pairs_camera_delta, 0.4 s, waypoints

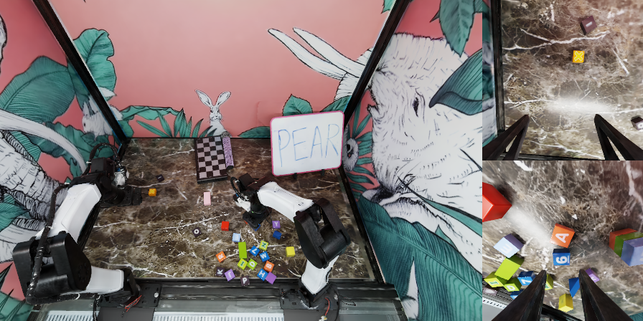R 60 243 883, 0 63 78, 68 -57 46, 48. L -437 158 856, -3 38 93, 99 -8 6, 93. Camera 895, 0 -62 -78

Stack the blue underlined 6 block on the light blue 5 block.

R: position x=-2 y=+5 z=+13 rotation rx=+0.6 ry=-0.1 rz=+0.1 grip=+1 | L: position x=+0 y=+0 z=+0 rotation rx=-0.1 ry=+0.0 rz=+0.0
